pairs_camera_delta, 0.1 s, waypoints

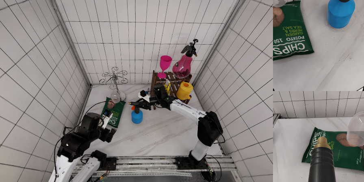R 8 93 786, -94 22 27, 1 -75 67, 29. L -168 208 644, 26 6 96, 88 41 -26, 93. Camera 894, 2 -65 -76

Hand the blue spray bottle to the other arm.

R: position x=+0 y=+15 z=+4 rotation rx=-0.4 ry=-2.8 rz=-1.4 grip=-29 | L: position x=+1 y=+0 z=+0 rotation rx=+0.2 ry=+0.2 rz=+0.2 grip=-1
